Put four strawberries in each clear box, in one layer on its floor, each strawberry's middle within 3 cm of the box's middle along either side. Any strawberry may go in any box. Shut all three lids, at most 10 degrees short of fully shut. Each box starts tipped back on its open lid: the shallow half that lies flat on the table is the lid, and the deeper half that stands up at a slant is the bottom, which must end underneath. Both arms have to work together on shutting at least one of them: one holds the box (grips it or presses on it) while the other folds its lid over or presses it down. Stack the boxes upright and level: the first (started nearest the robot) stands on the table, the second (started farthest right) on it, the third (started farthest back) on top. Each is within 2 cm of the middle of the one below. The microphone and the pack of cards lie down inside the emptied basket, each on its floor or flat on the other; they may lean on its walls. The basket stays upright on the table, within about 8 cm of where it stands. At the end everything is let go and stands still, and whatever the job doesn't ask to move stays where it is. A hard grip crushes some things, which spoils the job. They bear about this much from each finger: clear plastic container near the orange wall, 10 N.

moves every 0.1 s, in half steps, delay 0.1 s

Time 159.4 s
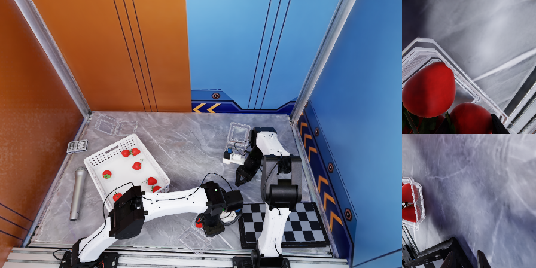C550 R539713358460587470550548573023 L509723315498599487532488406038

hold
hold
hold
hold
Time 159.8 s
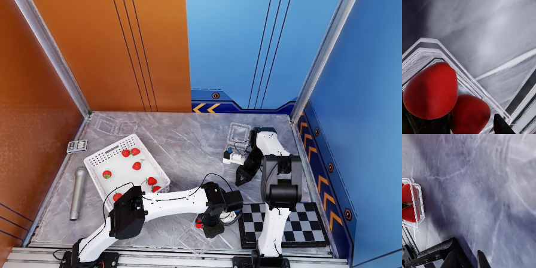C550 R539713358460587470550548573023 L509723315498599487532488406045

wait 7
L500478502
L501460504
L503432506503498495500
L503410506507494491500
L496398503510490488500
L492384501512486486500
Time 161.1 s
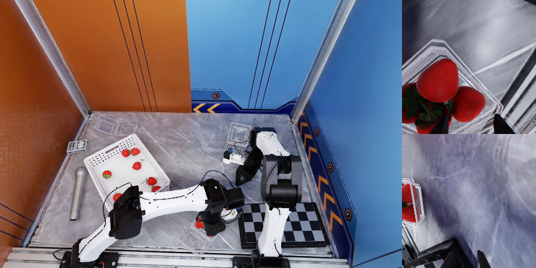C550 R539713358460587470550548573023 L510718315499599488533489406045

L496390501512488484500
R486502484 L493404491515484480500
R471504468 L483422480519480479500
R452504446500498502500 L476444471521474479500
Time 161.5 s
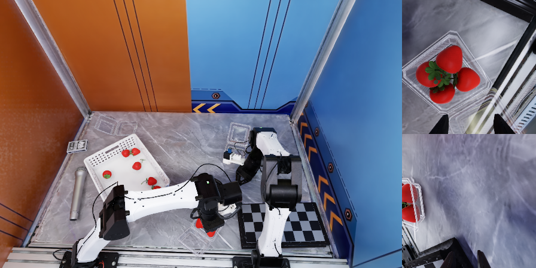C550 R538714356461587469550548572023 L508705315506600494539492408045

R439498442504498501500 L484454472524472472500
R443494454508498503500 L495464482524472472500
R443496458508500503500 L498472484526470470500
R441500456508502503500 L498474484528468468500
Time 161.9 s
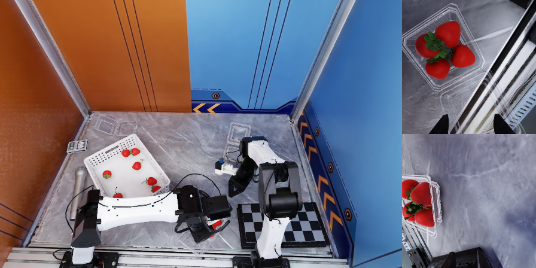C550 R530714345463586466547549573023 L501701308512599504548498412045

R445502458507504503500 L495476482524470470500
R448500461507504505500 L493472477527466466500
R451500467507504505500 L490470475531462461500
R465500481505504505500 L479474467533458461500
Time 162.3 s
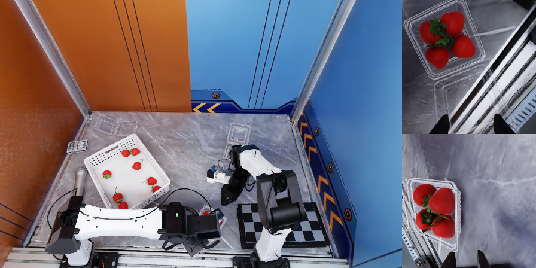C550 R522715337463587467547548574023 L497702302519597517558503418045

R477498495505504503500 L479472467534456459500
R487498508505506503500 L496470486525462464500
R493498507505504503500 L497472494523464466500
R493498505505502503500 L495472497522464469500
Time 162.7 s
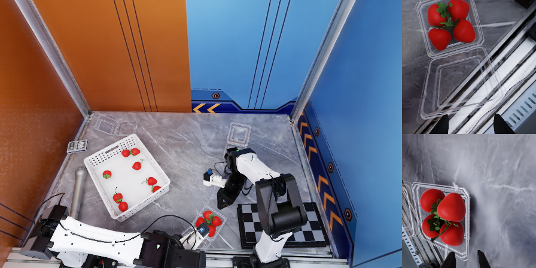C550 R519715334463587467547548574023 L491702294527590533568506427045

R493498505505502503500 L487474494522468470500
R494498503 L491472491519476475500
R496498501 L492472499517476475500
L492474503515478478500
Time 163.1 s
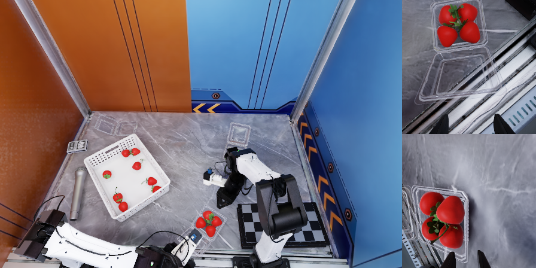C550 R519715335462587469548547574023 L489702290531585544577506436045

L490476503513480480500
L490478499513484482500
L490476499514484484500
L486478500514486486500
